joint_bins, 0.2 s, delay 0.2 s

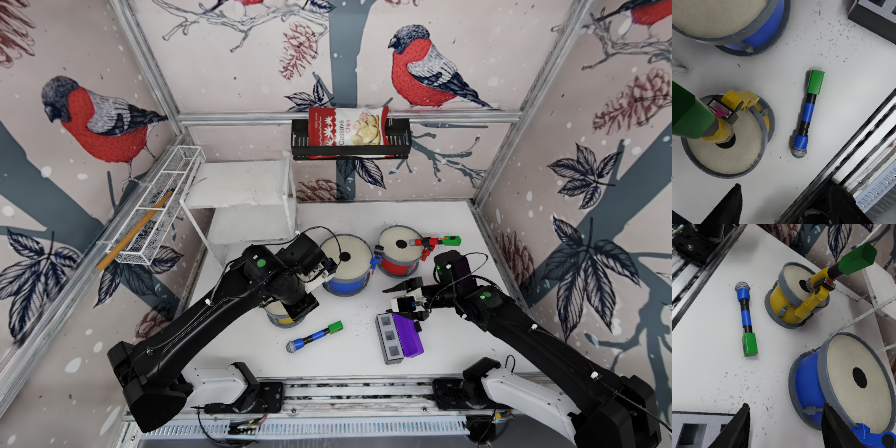R joints 27 56 39 -26 -43 -69, 188 -84 199, 16 85 -51, 86 14 49, 47. L joints -45 72 79 -82 -3 10, 173 143 240, 22 -14 -97, -81 -58 -10, 56. Camera -124 59 879, 65 -1 -76, -1 -100 0

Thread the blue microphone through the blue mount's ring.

128 128 128 129 128 128 130 132 123 105 135 130 137 154
